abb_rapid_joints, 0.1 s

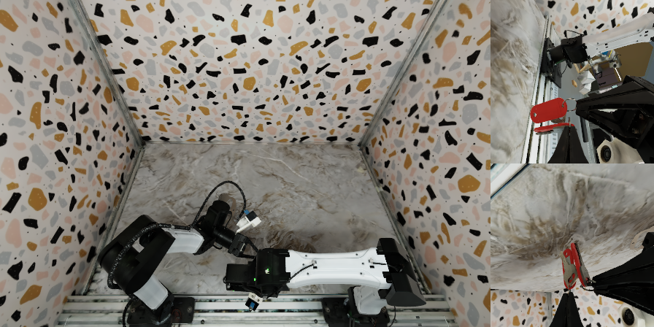R joints 85 97 79 -78 31 -62, 107 -31 146, 51 -13 -85, 48 87 15, 1. L joints -37 93 29 30 79 -35, 130 3 132, -45 -88 -11, -38 8 92, 2. Camera -121 57 875, 64 -1 -76, 0 -100 2
T_ROB_R: MoveAbsJ [85.4,96.6,79.2,-78.2,30.8,-61.5], vmax, fine, tool0;
T_ROB_R: g_MoveTo 1.4;
T_ROB_L: MoveAbsJ [-37.2,92.9,29.2,29.8,78.5,-35.1], vmax, fine, tool0;
T_ROB_L: g_MoveTo 2.1;

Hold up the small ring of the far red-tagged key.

T_ROB_R: g_MoveTo 0.0;
T_ROB_L: MoveAbsJ [-37.2,94.4,30.1,31.0,80.7,-33.7], vmax, fine, tool0;
T_ROB_L: g_MoveTo 0.0;
